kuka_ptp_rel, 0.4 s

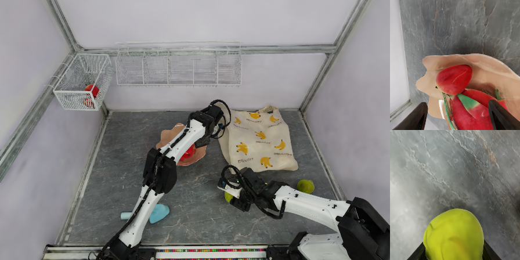R joints 42 77 36 -21 0 -25, 220 -107 42, 34 31 -89, 88 -43 19, 56. L joints -35 144 140 -69 -27 38, 492 51 103, 47 22 -85, -80 -29 -52, 74. Camera -112 57 891, 63 0 -78, -1 -100 -1

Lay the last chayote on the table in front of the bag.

R: PTP_REL {A1 0.26, A2 0.10, A3 0.04, A4 -0.03, A5 0.33, A6 0.33}
R: GRIP(15.3)
L: PTP_REL {A1 -0.26, A2 -0.17, A3 -0.43, A4 0.28, A5 -0.22, A6 0.03}
